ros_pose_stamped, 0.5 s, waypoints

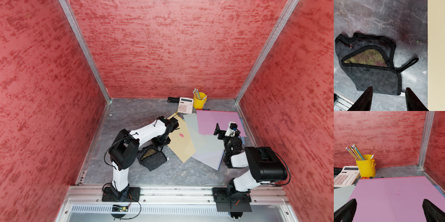R 367 -323 148, 99 -11 -4, -11 -99 -3, 91. L 256 105 83, 0 19 -98, 50 -85 -17, 44. Camera -127 60 897, 64 0 -77, 0 -100 1
right_pose: {position: {x: 0.3673, y: -0.3234, z: 0.1480}, orientation: {x: 0.720, y: -0.051, z: 0.691, w: 0.026}}
right_gripper: {position: 0.0910}
left_pose: {position: {x: 0.2558, y: 0.1048, z: 0.0827}, orientation: {x: -0.961, y: -0.258, z: -0.023, w: 0.094}}
left_gripper: {position: 0.0444}

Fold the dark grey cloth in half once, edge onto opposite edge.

left_pose: {position: {x: 0.2563, y: 0.1034, z: 0.0164}, orientation: {x: -0.941, y: -0.324, z: -0.018, w: 0.095}}
left_gripper: {position: 0.0438}
